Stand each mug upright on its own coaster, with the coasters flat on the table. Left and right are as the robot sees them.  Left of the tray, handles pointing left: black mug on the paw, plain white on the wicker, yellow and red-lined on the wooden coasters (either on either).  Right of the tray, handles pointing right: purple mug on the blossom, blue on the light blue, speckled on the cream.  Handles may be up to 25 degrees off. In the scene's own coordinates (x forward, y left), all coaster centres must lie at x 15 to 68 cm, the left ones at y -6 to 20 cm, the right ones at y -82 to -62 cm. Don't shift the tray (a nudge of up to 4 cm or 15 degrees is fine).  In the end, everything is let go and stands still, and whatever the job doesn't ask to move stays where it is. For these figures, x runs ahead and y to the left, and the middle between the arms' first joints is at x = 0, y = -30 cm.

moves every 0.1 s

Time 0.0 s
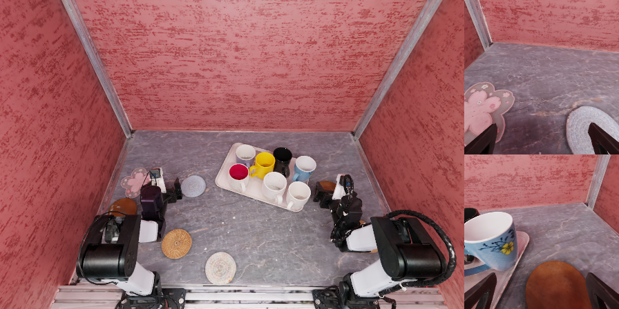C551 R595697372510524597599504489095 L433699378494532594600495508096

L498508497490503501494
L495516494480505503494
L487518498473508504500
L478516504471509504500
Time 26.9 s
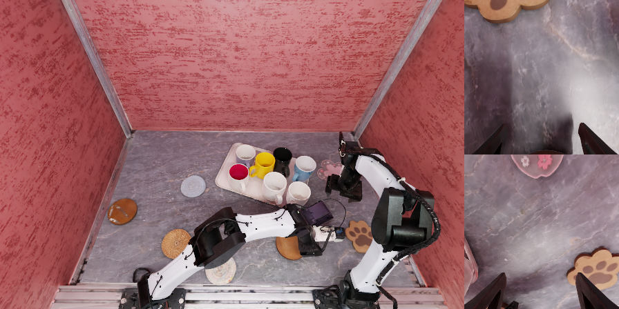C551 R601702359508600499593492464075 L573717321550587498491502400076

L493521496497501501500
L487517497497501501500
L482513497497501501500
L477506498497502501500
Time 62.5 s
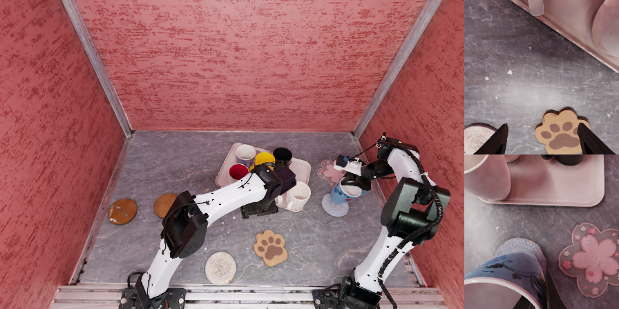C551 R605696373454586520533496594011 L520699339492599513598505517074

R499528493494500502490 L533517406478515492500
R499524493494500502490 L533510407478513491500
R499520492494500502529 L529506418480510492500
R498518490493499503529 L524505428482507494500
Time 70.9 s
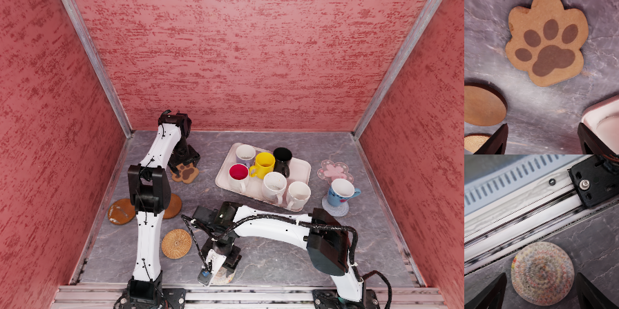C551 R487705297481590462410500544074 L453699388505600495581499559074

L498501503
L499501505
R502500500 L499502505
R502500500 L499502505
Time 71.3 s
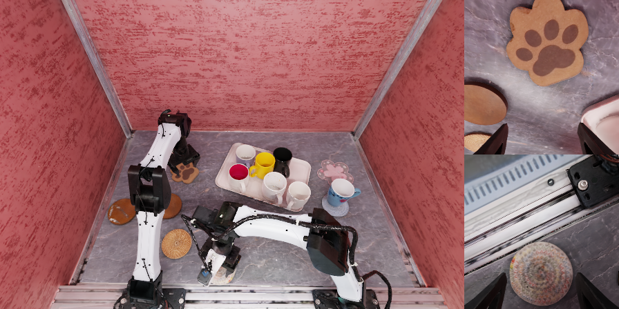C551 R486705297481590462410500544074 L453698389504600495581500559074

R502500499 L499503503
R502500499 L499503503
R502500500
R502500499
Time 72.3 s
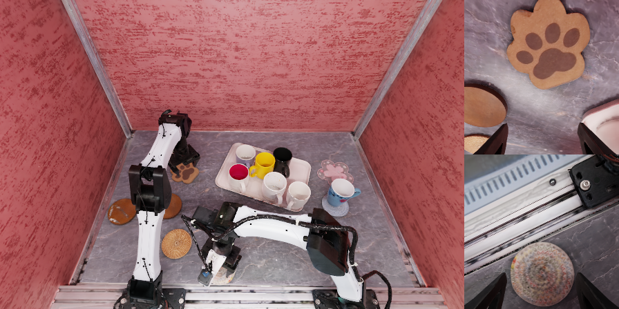C551 R487705296481590462410500544074 L452699389503600495580500560074

R482520477
R478524471500502502500
R481527474500501501500
R484527480
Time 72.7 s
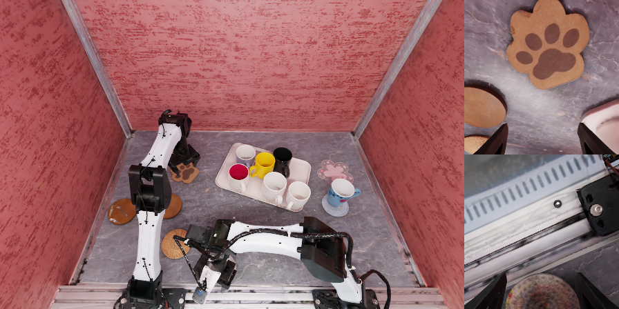C551 R483712286482590461409500541074 L452699389503600495580500560074

R491524493500502501500
R496522503501502501500
R500519512 L500499499
R503517517500502500500 L499499499500499501500
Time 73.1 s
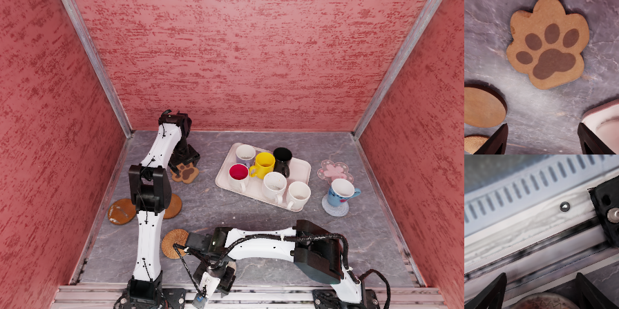C551 R483717284483590461409500541074 L452699389503600495580500560074

R501512522499505501500 L504492503504497504466
R498508527498508502500 L508484507508494506466
R492504530496518504500 L525480508515493510481
R486502531494527506500 L543477508521495514500
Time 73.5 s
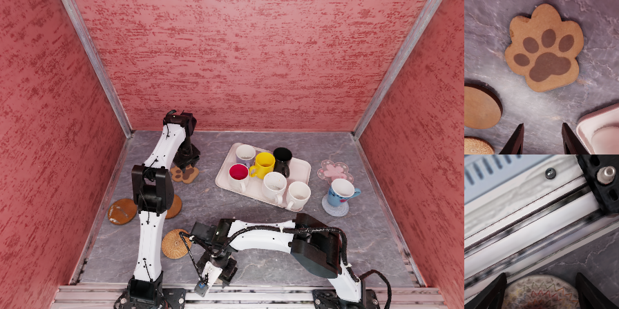C551 R483720293478590461413500550074 L456699391496600501578502563041

R486501535493537507500 L557469502524503515500
R489500542495543506500 L562461500525509515500
R496500549498547503500 L560462500527508514500
R501501554500548501500 L557467499529505513500
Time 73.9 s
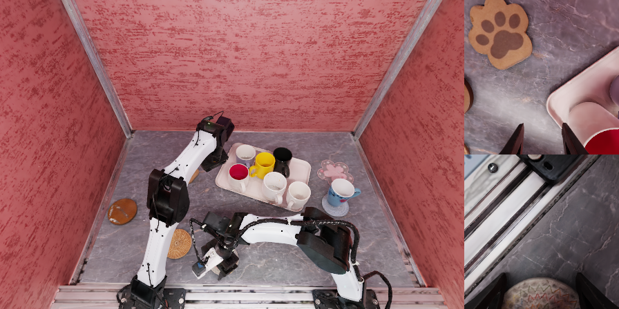C551 R482720302460586467437501577074 L480692388484596522585502552041

R510501555501549500500 L549478496525503511500
R518501556501549499500 L544485495521503509500
R530501557501549499500 L529492497515502506500
R538501557501549499500 L516498497509501505500
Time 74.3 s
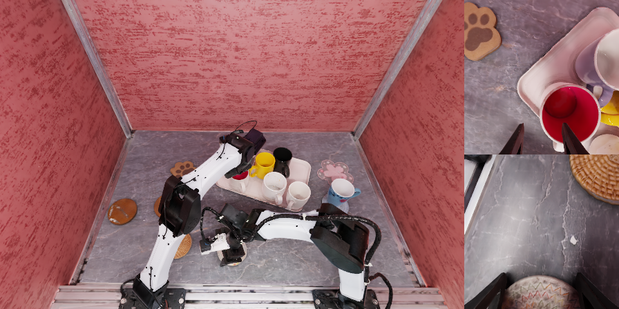C551 R489719315450585485474502597074 L498691384480590539589500545041

R550502551502547498500 L501500500506499504500
R557502546502545498500 L496499502504498503500
R563503533501539498500 L495499502503499502500
R567504525500533498500 L495498502503499502500
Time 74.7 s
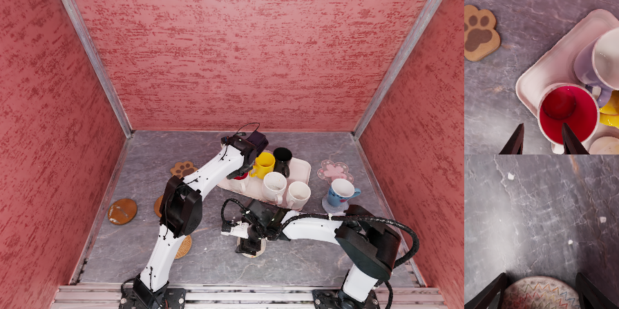C551 R507719325449586505512501599074 L498691384478589541589501545041

R569505513499524498500 L495498501503499502500
R570505506499517498500 L495498501
R571506499499511497500 L496496501
R570506493498506497500 L498493501
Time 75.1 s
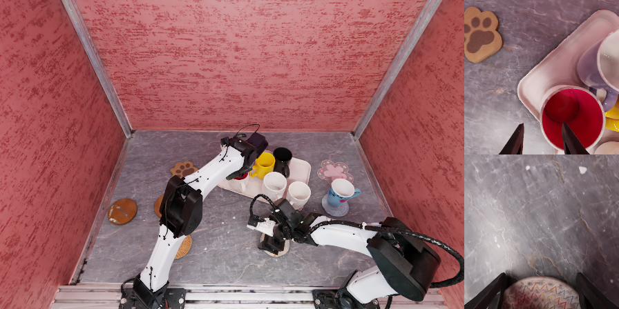C551 R526720328452586515530500595074 L497693384476588542589502546041

R569506490498502498500 L499493501
R567506487497499498500 L499493500
R566506485498498498500 L500493500
R565506484498497499500 L500494499
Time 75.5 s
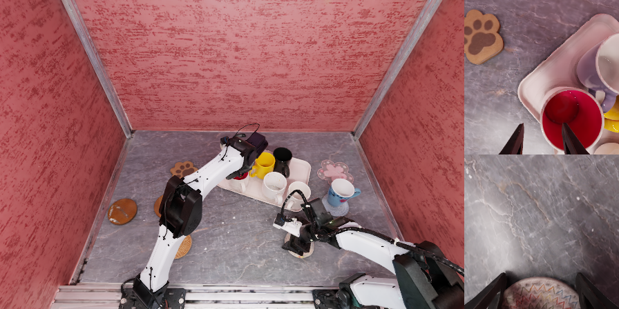C551 R549720328453587518537500593074 L497692385476587543589502546041

R564506484497497498500 L500496499
R563506484497497497500
R560505484496497495500
R560504486496498493500 L500503499
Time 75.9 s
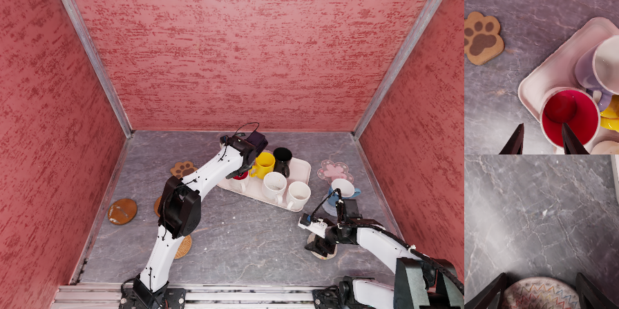C551 R572720327455587522544500590074 L497690384477587544589501546041

R554504489495499490500 L500502500
R548503492494499490500 L500502500
R536503492494499492500
R529502492494501493500
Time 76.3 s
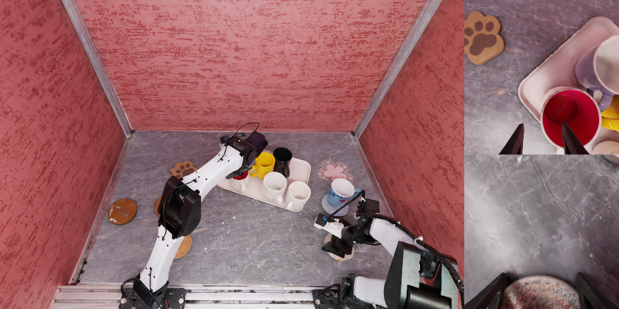C551 R586720326461590520546501589074 L497690384476587543589501546041

R515493491493501496500
R505484490492502498500
R500470493494501499500
R499459497497501499500
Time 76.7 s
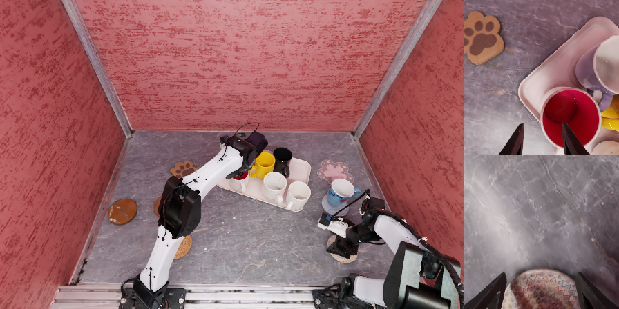C551 R588715323463592514547505588074 L497690384476587543589501546041

R500453501500501499500
R500454502500501499500
R501464503501501499500
R502472505502501499500
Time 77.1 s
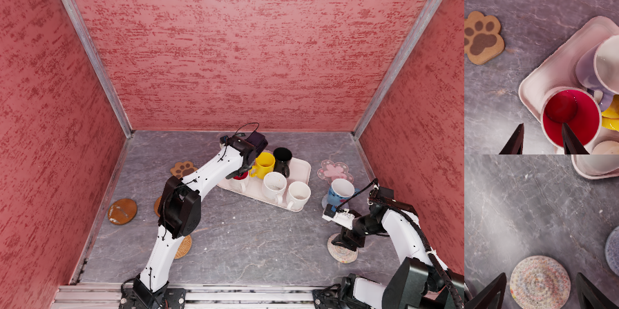C551 R589703325464592517546502589074 L497690384476587543589501546041

R502483503
R502489503
R502492503
R502493504502501498500
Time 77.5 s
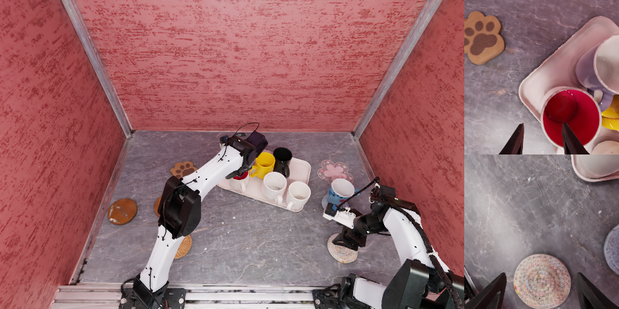C551 R588701325464592515546504588074 L497690384476587543589501546041

R503493505503501498500
R503493506503501498500 L500502500
R502493505503501499500 L500502500
R502496504 L500503500
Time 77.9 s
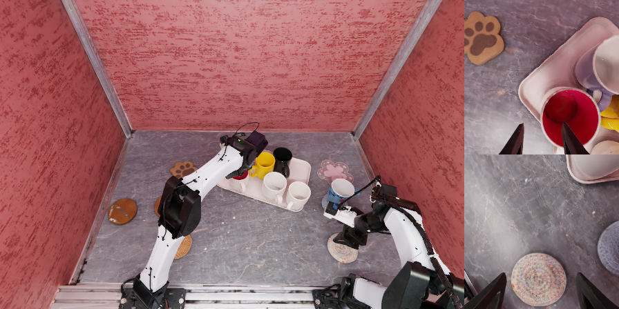C551 R589699326465592518546501589074 L497690384477587543589501546041

R501498501 L501502500
R500500501 L501502500
L500502500
L500502500
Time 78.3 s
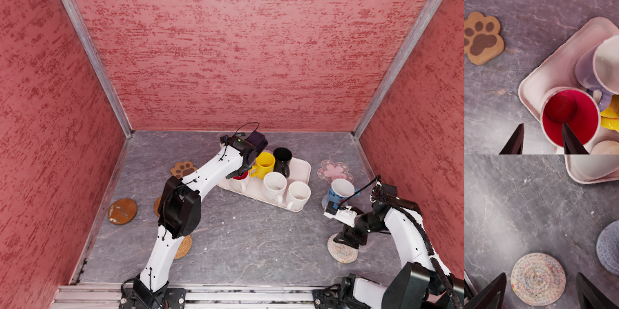C551 R589699326465592518547501588074 L497690384477587543589501546041

L500502500
L503513505501500498500
L504524512503501497500
L502537511502501498500
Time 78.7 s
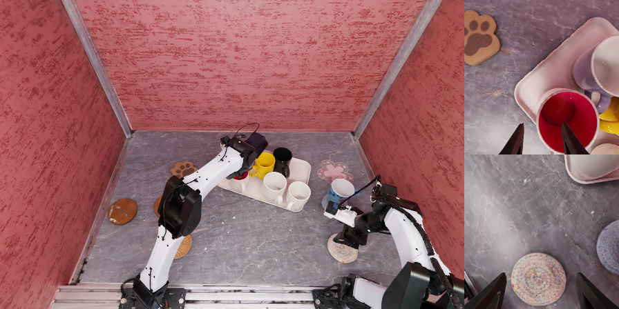C551 R589699326465592518547501588074 L498694385478587545589499546041

L499544509
L497538508500500499500
L496532507499500499500
L497521505499501499495
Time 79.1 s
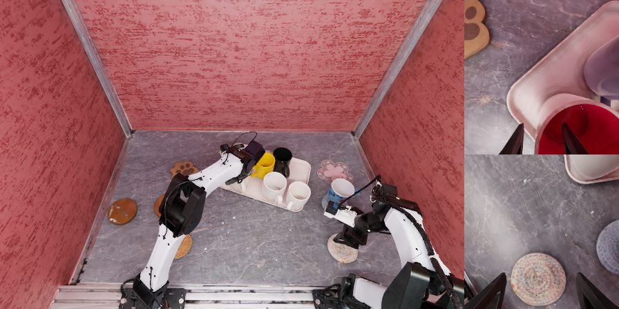C551 R589699326465592518547501588074 L497704387477587544588500547040

L497515501498501500495
L498511500498501500484
L498510499498501500486
L497510499498501500470
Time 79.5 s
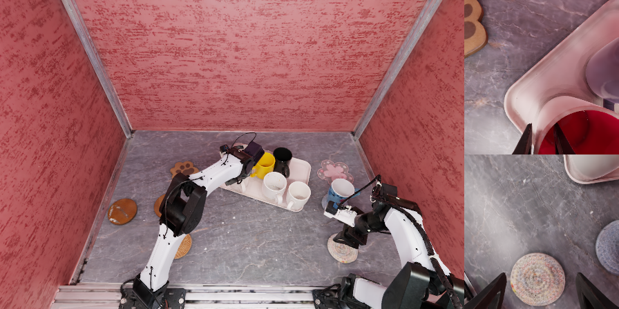C551 R589699326465592518547500588074 L497706387477587544588500547024

L497509498498501500476
L496510497497501501491
L495510495497501501491
R500500498499501500500 L492499492496501502491
R499500497497502501500 L489488489494501503491
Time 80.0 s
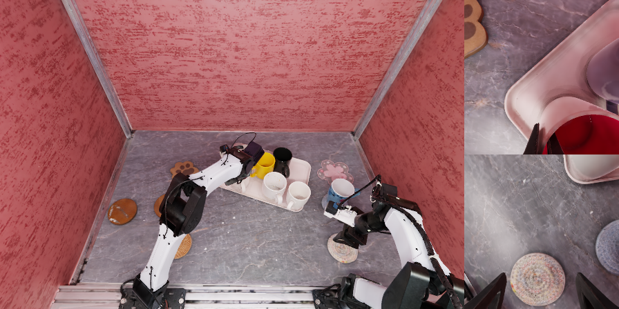C551 R589699326465592518548501588074 L496706387477587544589500546010

R496491502494508501465 L486472486494501503491
R493483507490513501465 L484454485494501503491
R482478524485520500482 L489439492498502500491
R473480536480526500500 L492430495501504498491
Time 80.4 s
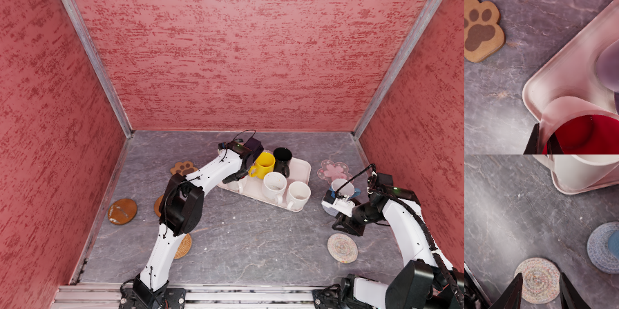C551 R585693333466593516555506583040 L494699384473589537589508545009

R464482546479533496500 L494434501502513495491
R461484551480538491500 L494441504501521493491
R456485552485542487500 L483451506499536493491
R454488551488545484500 L475457509498547492491
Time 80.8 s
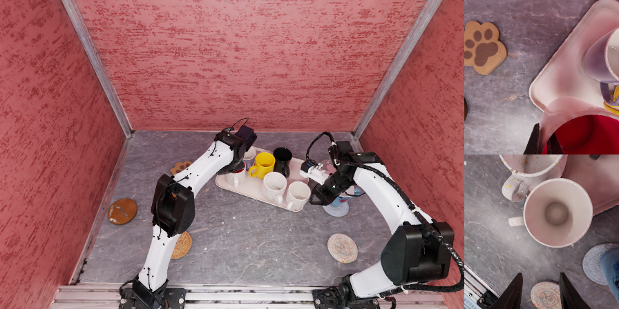C551 R568685351475596509576514564040 L490689385484592536596507525009

R450496548491549485500 L467465506500556493491
R448501548494551486500 L467470506503561494491
R449505545499552489500 L472474500508565493491
R450505543504551491500 L478474496512567491491
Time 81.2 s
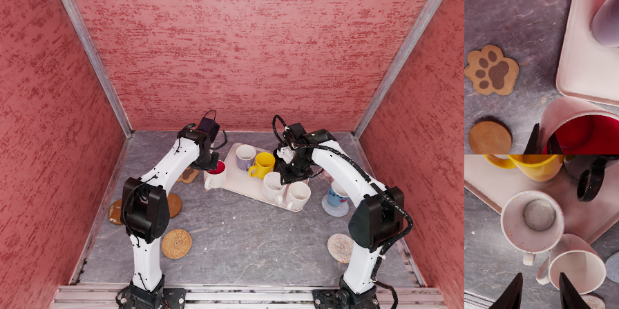C551 R546684368489599511596508527040 L472688384504595530597503476009

R458505535507544493500 L478477489513567489491
R464504531509538493500 L476479485514565489491
R477507522507526494500 L474485480513563489491
R484510517506517495500 L472491475511561490491
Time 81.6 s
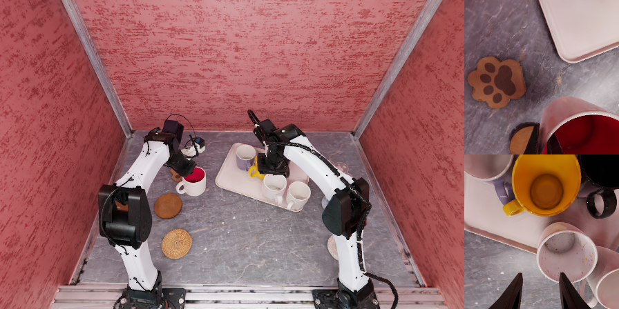C551 R532685376497598520600503496040 L457689380526594523571498429009

R496510509503510495500 L471492472511557489491
R502507507502506496500 L470494469510554488491
R504504506502504497500 L473499472508546488491
R504503505502502497500 L477503476506539488491
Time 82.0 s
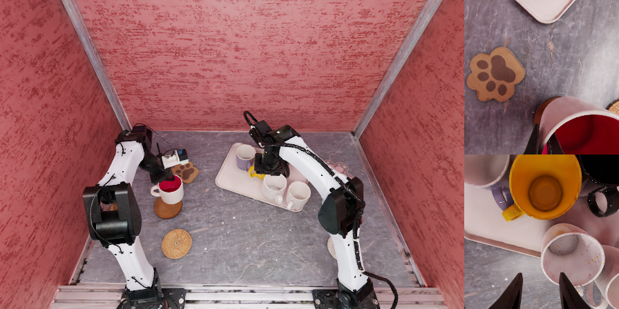C551 R531687377499598520600502490040 L442691373538592512533499406009

R503503505502501497500 L488505486504526488491
R503503505502501497500 L496502493504516489491
R503503505502501497500 L505495497504509490491
R501503504 L510490498504505491491
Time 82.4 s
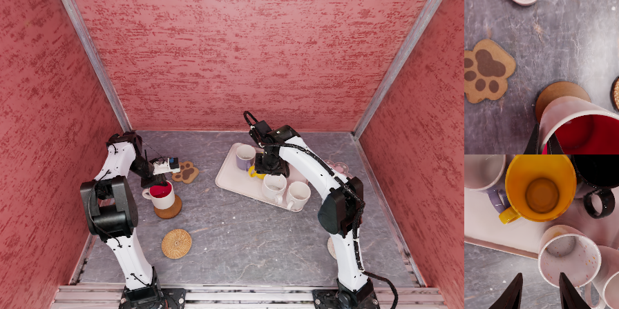C551 R532687378502598521599500489040 L436696371542591507518499402009

R500503503 L512488498503503491491
R499501502 L512488498502501491491
R498500502 L511488498502501491491
L511488498501500491491
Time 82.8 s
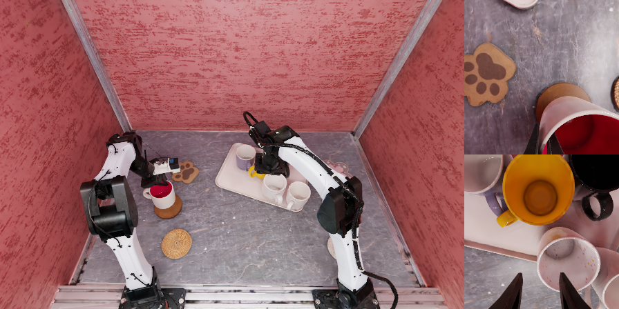C551 R532687379503598522599499489040 L437695371544590507516500401009

L510489498501500492491
L508490498501500494492
L505491499501500496491
L503493500
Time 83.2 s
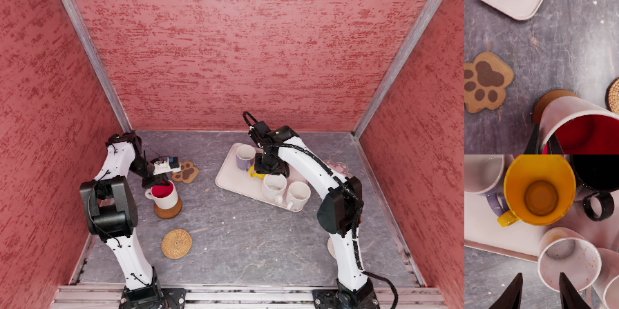C551 R532688379503597522599499489040 L439694370549587506516498401009

L501494501
L500496501
L499497500
L499498500
L499498500
L499498500
hold
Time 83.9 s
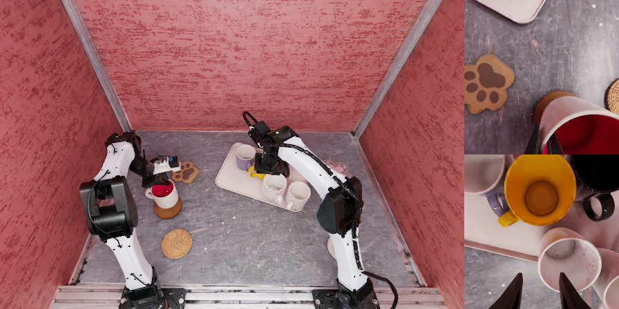C551 R532688379503597522599499489040 L439693371550586507516498401009

hold
hold
hold
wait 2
R496511503502500502500
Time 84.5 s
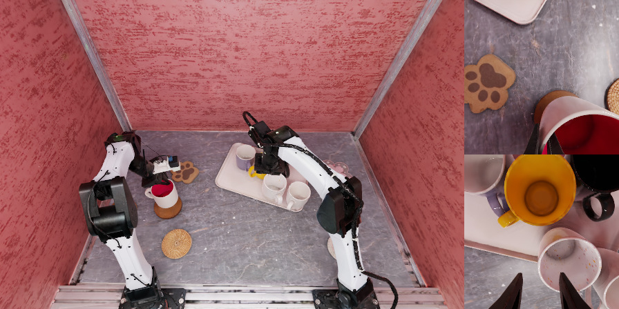C551 R532688379503597523599500489040 L439692371550587507516499401009

R492522507504501503500
R493536503503501502500
R495539499502502502500
R497530497502501502500 L499501501501500501492
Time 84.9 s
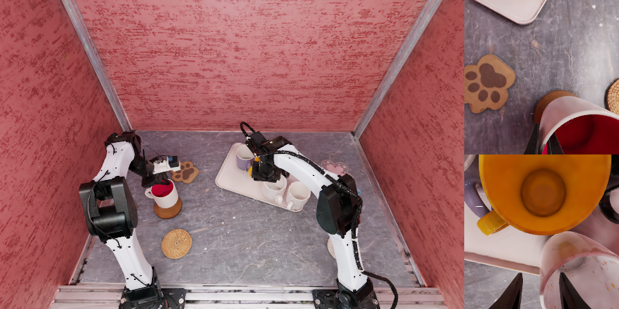C551 R531699378504598521599499489040 L439692371550587507516499401009

R499521497502501502500 L499501502502501501491
R500508498503501502500 L498510501502503501492
R501502497502501501500 L496520500503505501492
R501497497502500501483 L495526498502505501491
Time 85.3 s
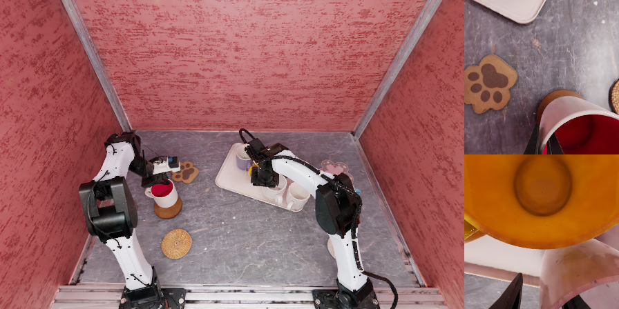C551 R530707378504598521599499488036 L438694371549587508514502401009

R501495497501500501483 L496530495499504501492
R503496496501500501468 L497528496499503500492
R503496496501500501476 L498528497
R504496493499500500492 L499529496497501500492
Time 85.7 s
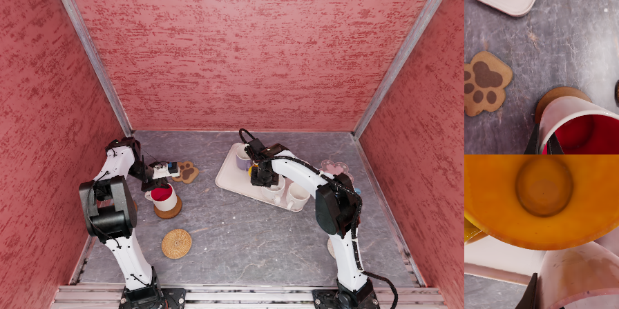C551 R530707378504598522599499488009 L438699370549587508511503401009

R506497491498500499492 L500529495496501500492
R507486489497500498492 L501525495495501500492
R507474487495500497492 L500522495495501500492
R503457489496499498491 L501519493494501499531
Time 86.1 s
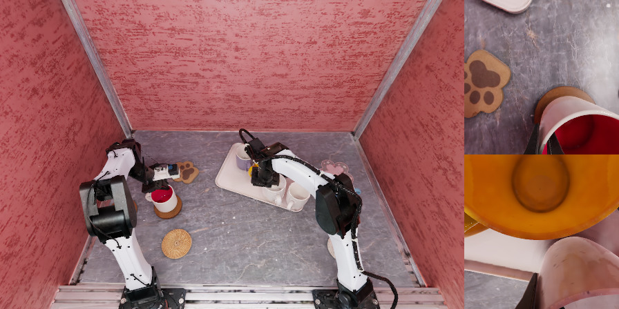C551 R531705376505598519599497488009 L438700370549587509510504401013

R497443493498497499492 L502518490493501499531
R488440489501488501491 L499505488491500499524
R484445479500480501491 L497493486490500498500
R483447460499466500491 L494480491492499499500
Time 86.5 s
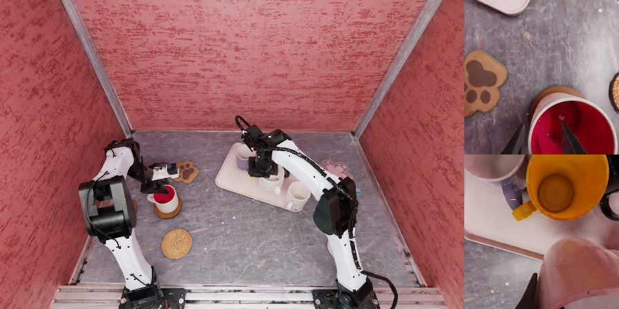C551 R525689376501598521600499498009 L437697368550586506511501401039

R482439448500456501491 L494474496494497500500
R496431445502452502491 L511482500493494501500
R510421445504451503491 L527490503492491502500
R538424448506452501491 L552499505490488503500
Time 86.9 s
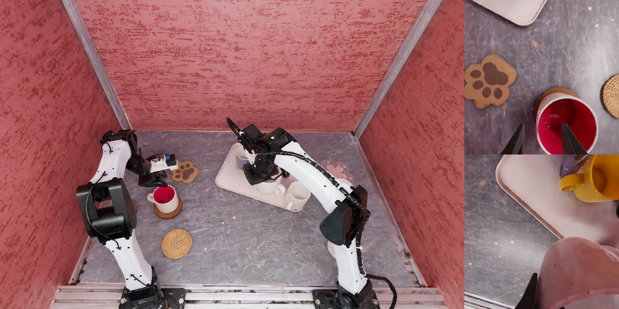C551 R521675361491598518591501542009 L440688370550587507516499401039

R560437449506453497491 L571502508490487504500
R577456451505456495491 L580504509491485506500
R584467457505459496491 L580507509491482507500
R582482458504462500491 L577507511492479508500
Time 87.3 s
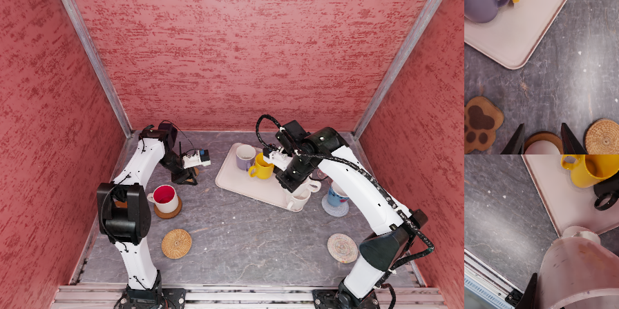C551 R540662349487598517572498569009 L465686369548588503520492402039

R578493457504463503491 L576505514495477509500
R570511454502465506491 L576503519499474509500
R562524452501466509491 L578507522502472509500
R554537449500468508491 L579515522503469509500
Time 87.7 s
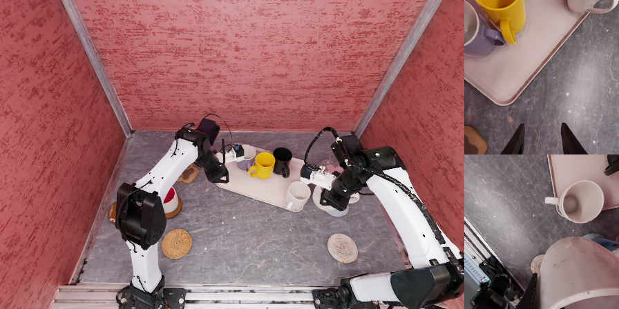C551 R571668333481598509552502585009 L496680368542590508536491407039

R548544449501469507491 L580518523505466508500
R542543450504471504492 L582517523508463504500
R538541453507473502492 L583513524511461500500
R530534462509478501492 L582510522514460495500
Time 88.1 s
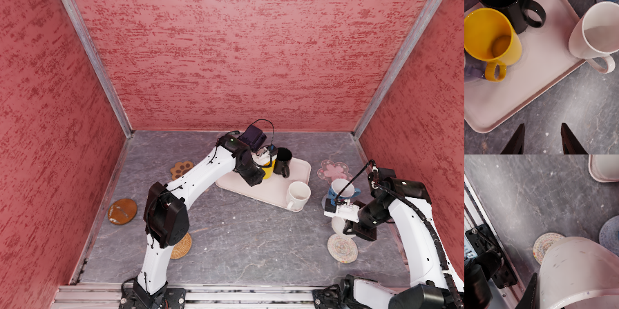C551 R589683317479598503537505593009 L524681367536591522559497419039

R524531469509482501492 L583508520516460491500
R514525477506488501492 L573510517516465490500
R506521483504493502492 L565511516515469489500
R500512490503494502492 L547516516512477492500
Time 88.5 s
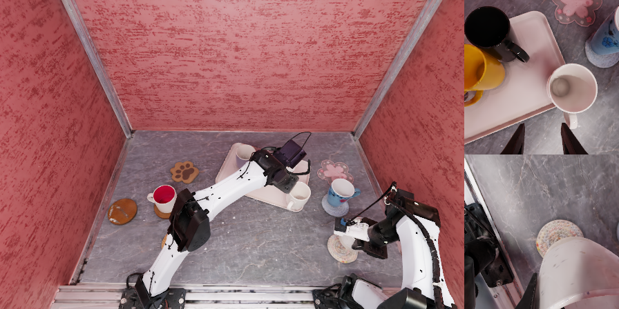C551 R595691310478598505531502595009 L548681364536585539576498435039

R497506494503495502492 L536519514510484495500
R496502496502496502492 L520518517508488497500
R495501496502498502491 L513515517507491499500
R494501495501499503491 L510513516507493499500
